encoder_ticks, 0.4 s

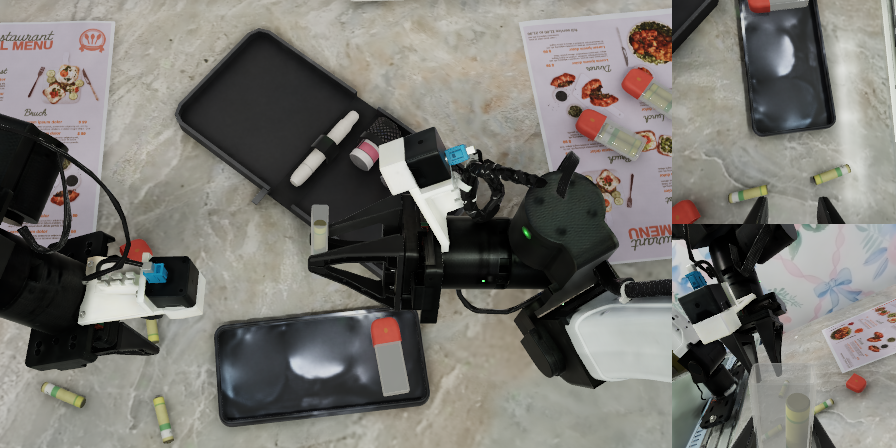R joints 31 99 28 71 -59 25, 239 0 179, 1 100 0, 90 -1 -43, 25. L joints -17 74 51 -60 31 71, 186 154 129, -7 -53 -84, -100 4 6, 27. Camera 3 -4 850, 36 0 -93, 0 -100 0
2397,3180,2370,2857,1376,2338,25,1854,2887,2632,1362,2404,2859,27

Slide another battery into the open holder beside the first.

2395,3165,2366,2832,1369,2334,0,1805,2814,2478,1370,2056,3052,28
